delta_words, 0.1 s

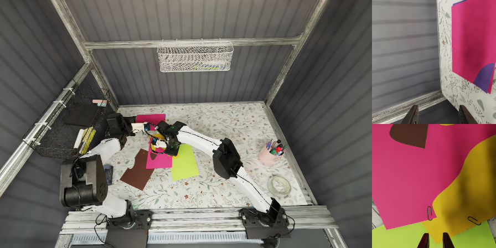R -106 769 400, -19 98 7, 21 -2 98, 16. L -313 654 542, 10 48 87, -4 88 -48, 44. Camera 821, -2 79 62, 100 3 0

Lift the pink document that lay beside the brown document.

R left 9 down 18 near 7 tipnear 2 ccw 3 tipright 1 open 1 L left 4 down 1 away 7 tipaway 2 ccw 1 tipleft 1 open 1
